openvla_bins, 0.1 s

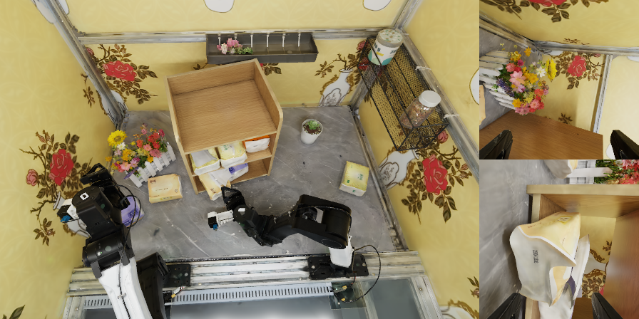R -50 134 964, -53 -52 67, -18 -70 -69, 61. L -373 55 712, -41 -54 73, -16 -75 -64, 88. Camera 977, 0 -51 -86

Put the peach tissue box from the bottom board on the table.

128 130 130 129 128 127 255 128 128 128 128 128 128 255
